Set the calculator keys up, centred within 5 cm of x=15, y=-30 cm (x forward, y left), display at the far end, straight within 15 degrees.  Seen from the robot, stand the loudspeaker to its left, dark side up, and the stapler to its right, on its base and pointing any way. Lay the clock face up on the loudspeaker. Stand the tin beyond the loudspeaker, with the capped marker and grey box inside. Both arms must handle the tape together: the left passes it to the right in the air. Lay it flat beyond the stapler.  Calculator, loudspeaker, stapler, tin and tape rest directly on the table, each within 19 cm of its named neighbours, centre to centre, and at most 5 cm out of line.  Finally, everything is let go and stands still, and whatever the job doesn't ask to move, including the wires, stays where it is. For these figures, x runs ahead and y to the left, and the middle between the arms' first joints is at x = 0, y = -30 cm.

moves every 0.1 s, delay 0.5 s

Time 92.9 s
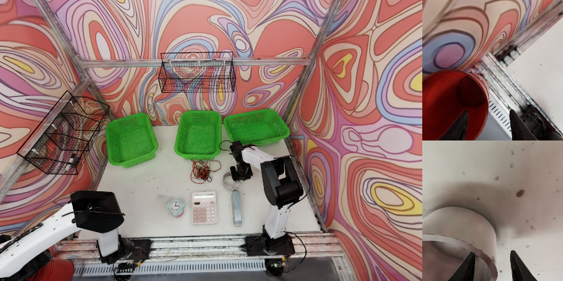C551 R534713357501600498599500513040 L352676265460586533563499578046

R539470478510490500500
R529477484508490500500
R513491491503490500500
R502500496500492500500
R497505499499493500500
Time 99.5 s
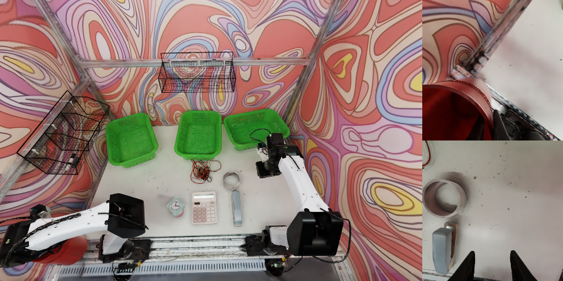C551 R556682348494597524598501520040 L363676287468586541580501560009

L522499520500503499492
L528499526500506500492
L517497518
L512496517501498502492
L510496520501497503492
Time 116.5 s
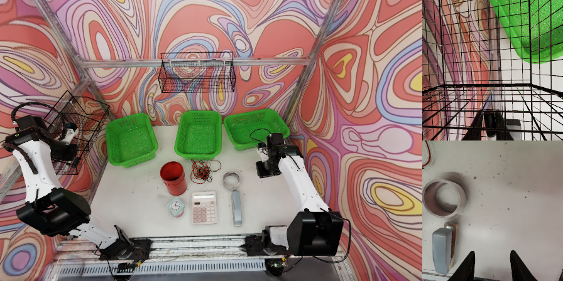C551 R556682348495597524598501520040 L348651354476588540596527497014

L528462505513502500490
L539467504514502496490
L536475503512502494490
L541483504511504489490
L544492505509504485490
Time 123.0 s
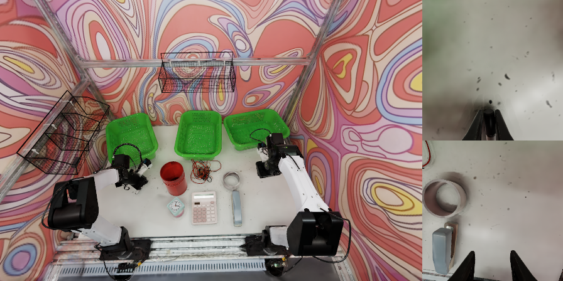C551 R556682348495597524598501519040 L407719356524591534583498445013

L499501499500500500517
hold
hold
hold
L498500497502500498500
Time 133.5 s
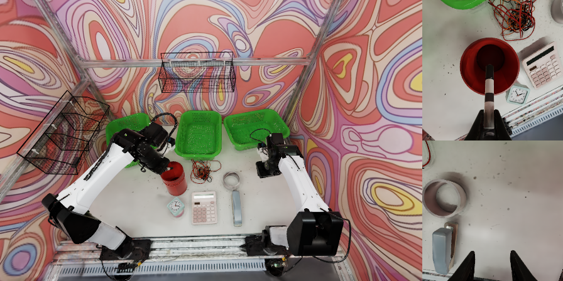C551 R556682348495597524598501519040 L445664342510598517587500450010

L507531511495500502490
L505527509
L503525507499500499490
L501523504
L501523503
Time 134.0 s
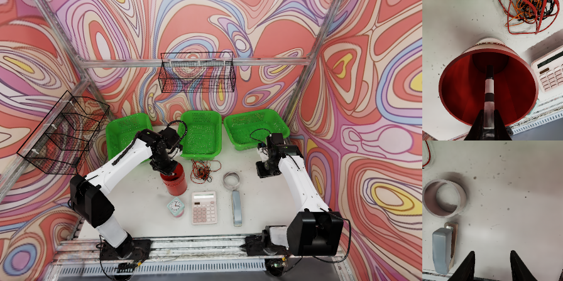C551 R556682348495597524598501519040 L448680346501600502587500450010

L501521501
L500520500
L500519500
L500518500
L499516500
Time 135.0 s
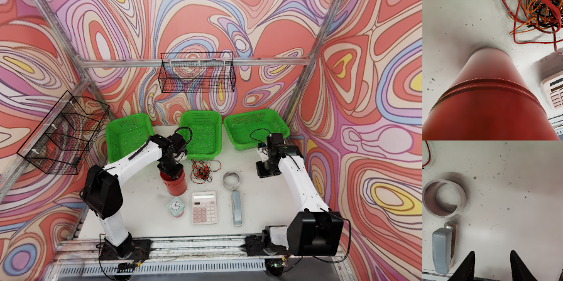C551 R556682348495597524598501519040 L450694350500600500587500450010

L498508497
L498508497
L498508497
L498507497
L499504498
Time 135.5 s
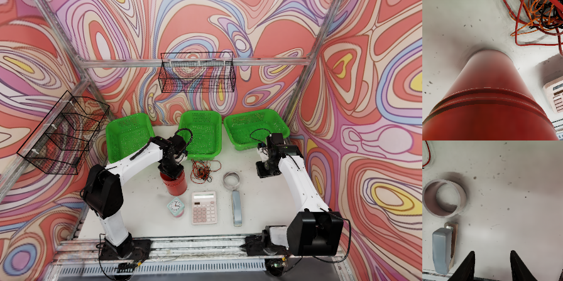C551 R556682348495597524598501519040 L450696350500600500587500450010

L499502499
hold
hold
hold
hold
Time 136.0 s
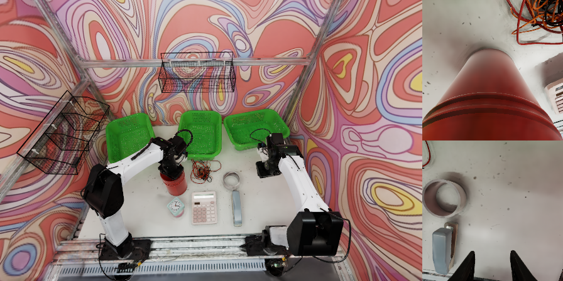C551 R556682348495597524598501519040 L450697350499600499587500450010

hold
hold
L500499500500500500514
L500499500500500500508
L500499500500500500506
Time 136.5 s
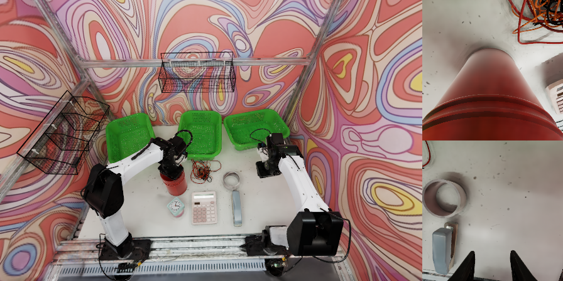C551 R556682348495597524598501519040 L450698349499600499586500450010

hold
hold
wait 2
L500490500
L500480500
L500460501
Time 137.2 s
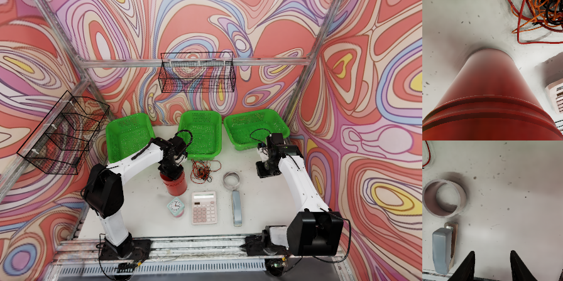C551 R556682348495597524598501519040 L450698349500600499586500450018

L500445501502500499500
L497436498506500497500
L493434494508499496500
L476437490511495495509
L462436492515491494509
L447440493518487494506
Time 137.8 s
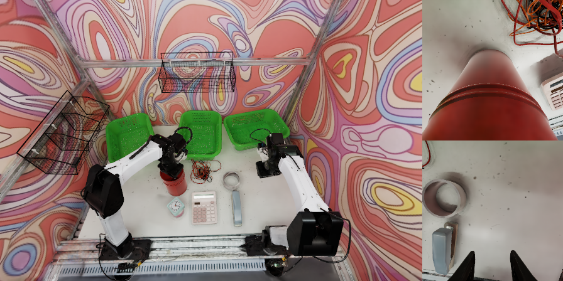C551 R556682348495597524598501519040 L451691351501600500586500450018

L441446494518486495500
L440454494516485496500
L441457496516486497500
L441459498516487497500
L442459498516488498500
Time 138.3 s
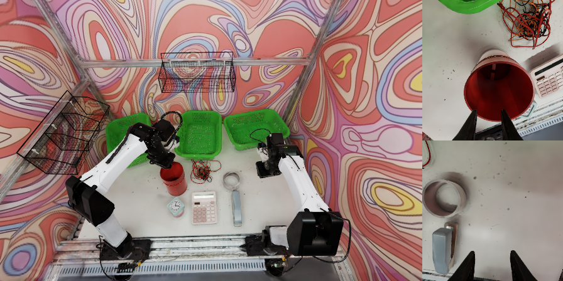C551 R556682348495597524598501519040 L444669351507599514589500455027

L449463500515491499500
L459465501514495499500
L465469502513498500500
L478475502511500500500
L477475502510501501500
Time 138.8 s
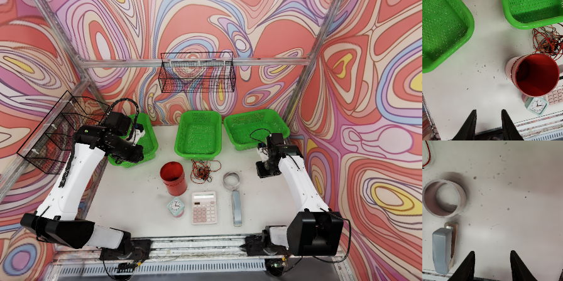C551 R556682348495597524598501519040 L418651350507593536598501478027

L474474504511501501500
L465471505512499502500
L474478505510500502500
L475482507508502503500
L472483509507502504500
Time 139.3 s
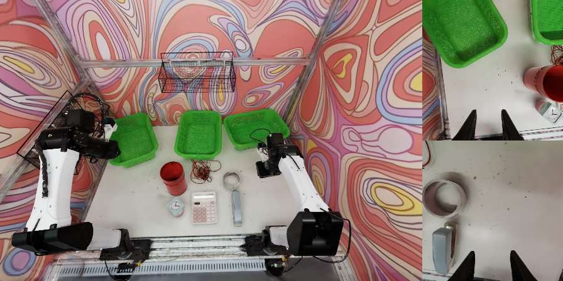C551 R556682348495597524598501519040 L400643350502589546600503491027

L464481510508500505500
L461483509506500508500
L461486507504501510500
L468487507503502510500
L466493504499502514500
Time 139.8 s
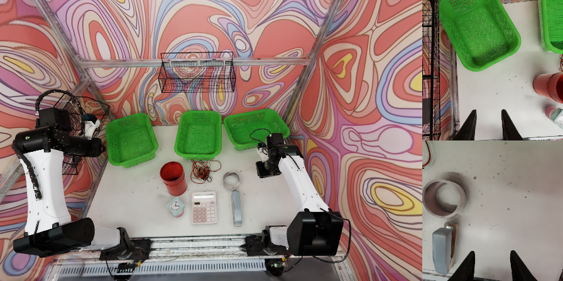C551 R556682348495597524598501519040 L387637350498584554600505495027

L466496503496502517500
L469497501495501516500
L470500500494501515500
L474502499494500513500
L476502499494500512500
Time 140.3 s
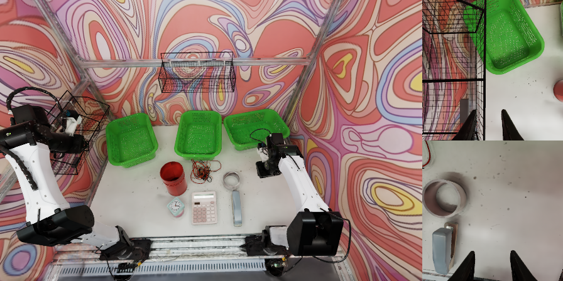C551 R556682348495597524598501519040 L371634352489583555599514499027

L479501500495500511500
L484498501497500509500
L489498501498499506500
L493498501499499504500
L494500501499499502500
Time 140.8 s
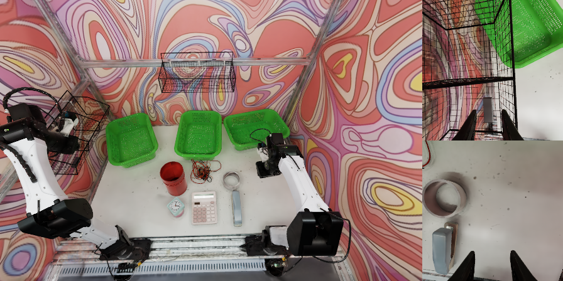C551 R556682348495597524598501519040 L361636352479585547596527495027

L495502501498499501500
L496503501498499501500
L496502501498499501500
L497499500
L497497500
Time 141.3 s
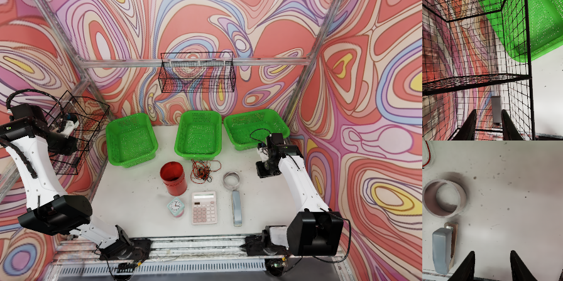C551 R556682348495597524598501519040 L357639352475588542595530492027

L497495501
L497495501
L497495501
L497495502
L497495502
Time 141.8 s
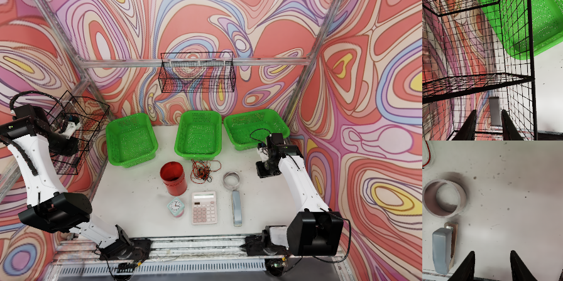C551 R556682348495597524598501519040 L357642352477589539596528491027

L497495502
L498497502
L499499502
L499500502
L500500502
L500500502
hold
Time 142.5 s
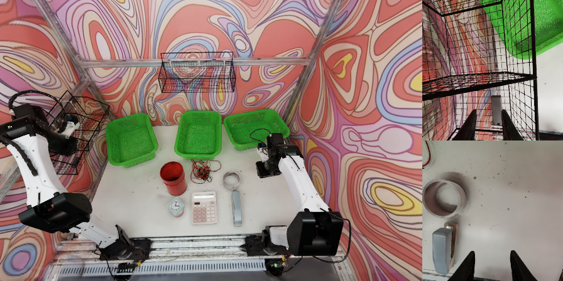C551 R556682348495597524598501519040 L356641352475589539595530492027

hold
hold
hold
hold
L501504499498501499500
L501507498497501499500
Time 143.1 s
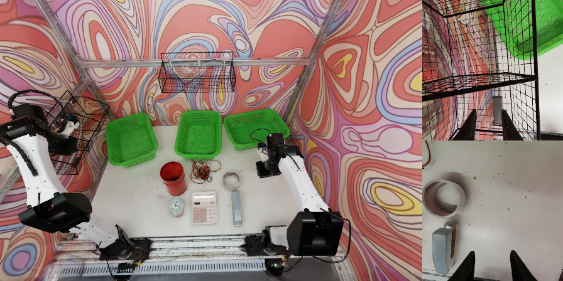C551 R556682348495597524598501519040 L356640352475588539595530492027

L501510498496501498500
L501510498496501498500
L501511498495501498500
L502512497495501498500
L502514496494501498500
L502514495494501497500
L501513496495501498500
L502514496495502497500
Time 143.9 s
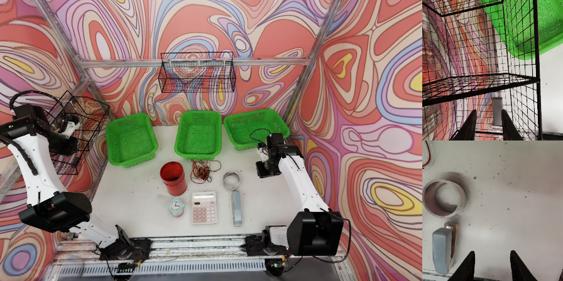C551 R556682348495597524598501519040 L356642352475589538595530492027

L502513496495502498500
L501510497496501498500
L500510498496501498500
L500512498496500498500
L499514498496500498500
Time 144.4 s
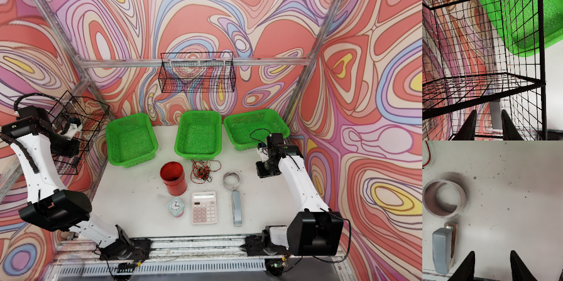C551 R556682348495597524598501519040 L356646352478592534596527489027

L499513498496500498500
L499512499497500498500
L498510499497500498500
L498511499497500498500
L498511499497500498500
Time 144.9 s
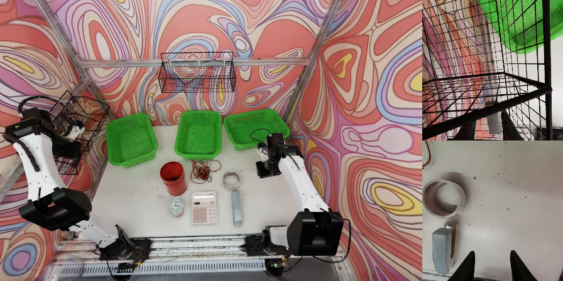C551 R556682348495597524598501519040 L356649352480593531596525488027

L498512498497500498500
L498510498
L498507498
L498505498
L499504497499500500481
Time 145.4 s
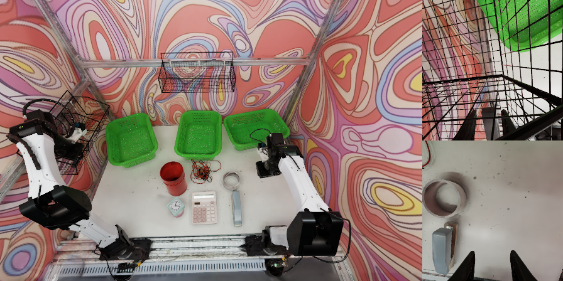C551 R556682348495597524598501519040 L356652352481594529596523487027

L499504497498500499481
L500502497499500500490
L500502497499500499491
L500502497499500499491
L500502497499500499491
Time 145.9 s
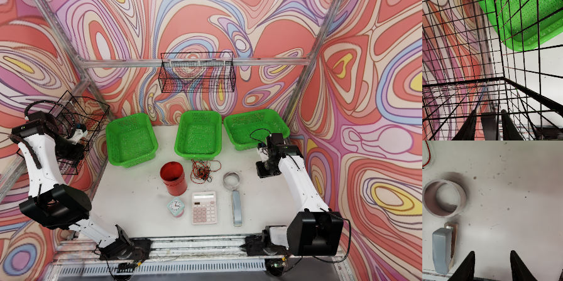C551 R556682348495597524598501519040 L355654352482594528597523487023

L500502497
L500502497
L500502497
L501502497
L501502497
L501502497
L501502497
L501502497
L502494497500500501490
L503486497502500502490
L505471497506500504490
L507455497510500506490
L506442498516500510490
L506436498520500512490
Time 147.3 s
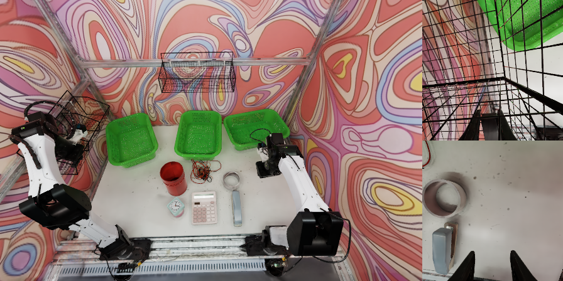C551 R556682348495597524598501519040 L355654352482594528597522486018

L511436498520500512490
L514434503522500513490
L523445505521500505490
L533457505519500497490
L541469504518500488490
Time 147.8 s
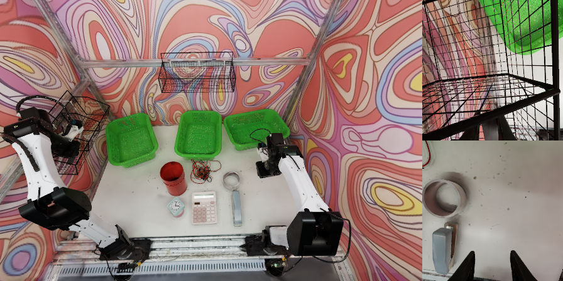C551 R556682348495597524598501519040 L355646352478591534595528488018

L550477503517501481490
L556488501513503478490
L560496500510504477490
L546498501507504482490
L543503502503505486490
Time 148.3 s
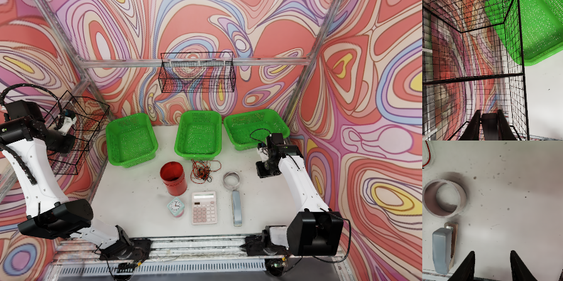C551 R556682348495597524598501519040 L360631352471582549593537494018

L542507503501506489490
L542509502499507490490
L540512502498508493490
L538514502497509495490
L539519502495510496490
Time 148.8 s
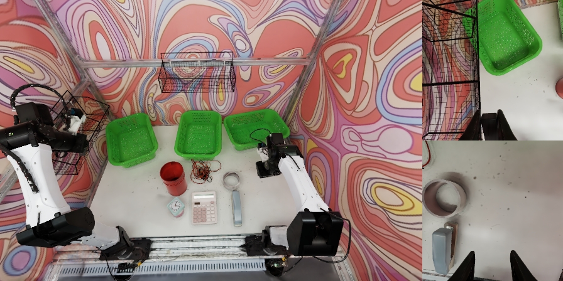C551 R556682348495597524598501519040 L375632352489582556598517495018

L528509502498507497490
L523511503499506498490
L522517505498507499490
L527526505496509499490
L524528506498510500490
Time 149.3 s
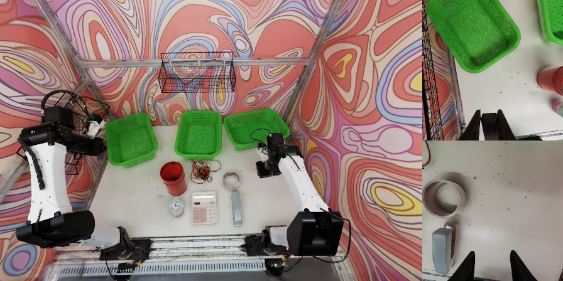C551 R556682348495597524598501519040 L389642353503588547598506483018

L518530508500510501490
L515531509501511501490
L511514509505509501490
L510513510506509502490
L509518511507510501490
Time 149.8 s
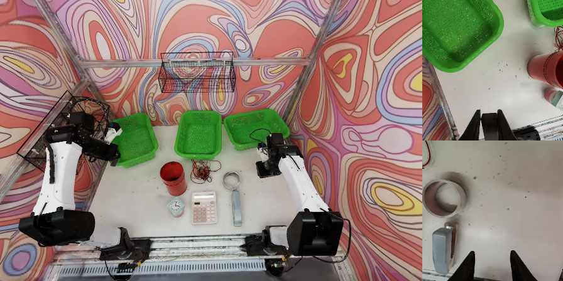C551 R556682348495597524598501519040 L398654353510593535596500472018

L511528509505512501490
L510518509506510501490
L510516512507511501490
L511519513507511500490
L512529511505512500490
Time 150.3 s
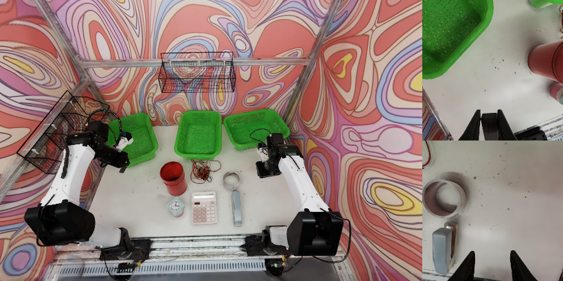C551 R556682348495597524598501519040 L401670353513595527593498464018

L511521510504511500490
L512523513504511499490
L512526514504512499490
L513535512503513499490
L513526511503511499490
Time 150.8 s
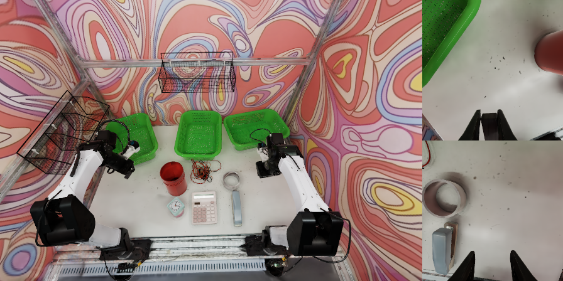C551 R556682348495597524598501519040 L402684353514596524589499454018

L513525513504510499490
L512523514505510498490
L512527512504509498490
L511519511503508498490
L511514512504506498490
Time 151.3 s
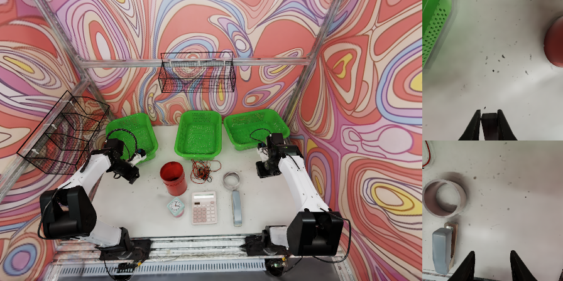C551 R556682348495597524598501519040 L403700352515597518583498444018

L511510512505505498490
L511512509504504498490
L511511507503504497490
L510508508503504497490
L510504509503504497490
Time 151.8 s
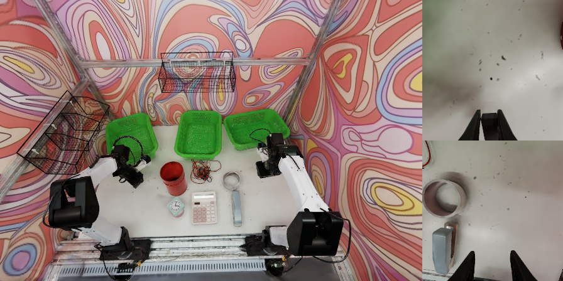C551 R556682348495597524598501519040 L404710353516597517579498439018

L510503508503503497490
L510504506503503497490
L510505505502502497490
L510506505502502497490
L510503506502502497490
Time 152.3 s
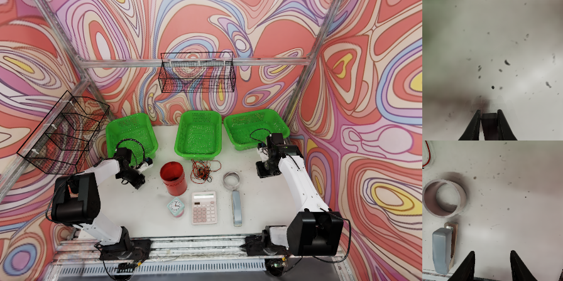C551 R556682348495597524598501519040 L404716354516597518577499437018

L510500506502502497490
L510497506502502497490
L510497505502502497490
L510497505502502497490
L510497504502502497490
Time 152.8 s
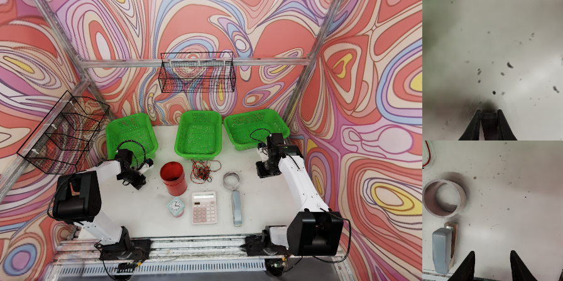C551 R556682348495597524598501519040 L404719354516597518577499437018

L509497504501502497490
L507498503
L503498503
L501498503
L500498503
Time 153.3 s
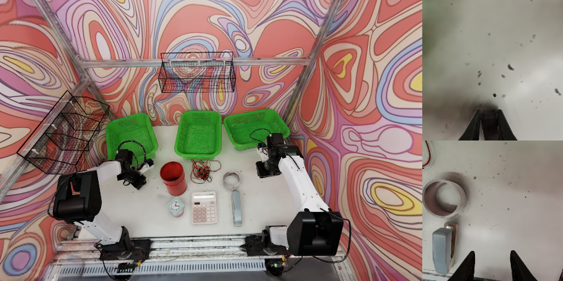C551 R556682348495597524598501519040 L405719355516597519577500436018

L499498503
L499498502
hold
hold
L500500500500500501517
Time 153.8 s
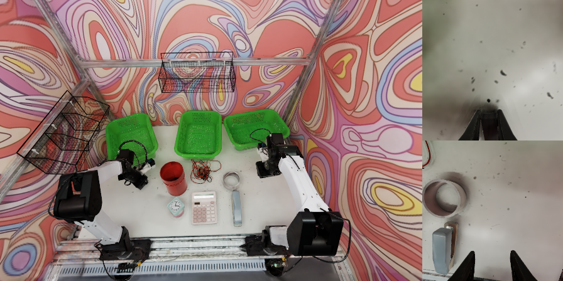C551 R556682348495597524598501519040 L406719355519596519576498435018

L500500499500500501517
L500500499500500501512
hold
hold
hold
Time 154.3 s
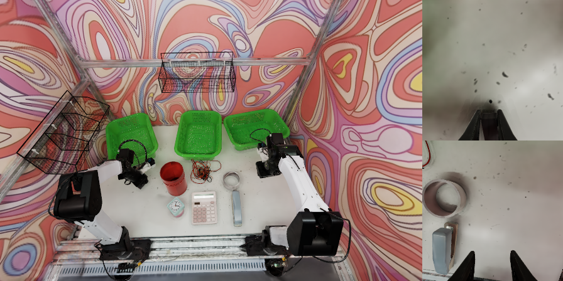C551 R556682348495597524598501519040 L406719356519596520576499435021

L498499499503499498500
L497498498505497496500
L496497496511495492500
L496494495516494488500
L496490498521493485500
L497488503524493483500
L498488505525495483500
L498487505526496483500
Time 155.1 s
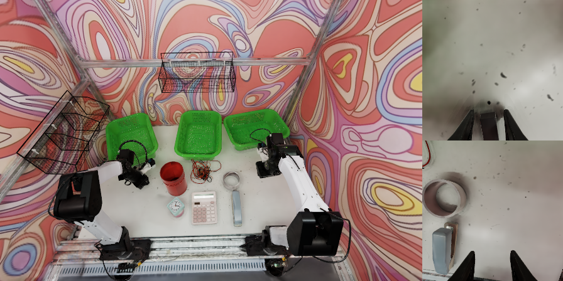C551 R556682348495597524598501519040 L407720355520596521576498435033

L498487504527498483500
L497487502528500483500
L496487501528501485500
L497488500526503487500
L499488501523504490500
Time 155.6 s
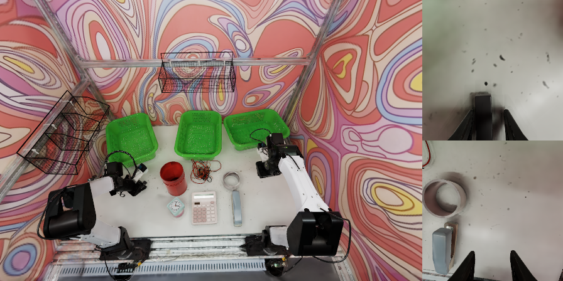C551 R556682348495597524598501519040 L404720350533584544583497444033

L500490501521505492500
L500492500519504494500
L501494499516504495500
L501495500513504497500
L502498501509503499500
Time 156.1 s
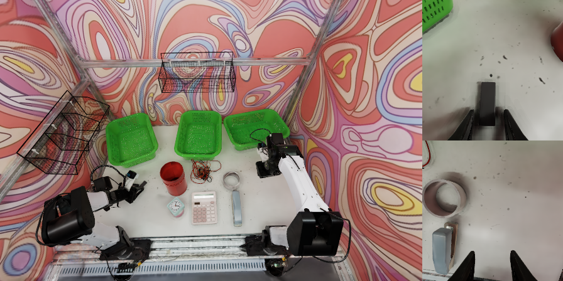C551 R556682348495597524598501519040 L402719348542565563585495448033

L502498500507503500500
L502498499505502500500
L502498498504502500500
L502498497504502499500
L503498497503502499500
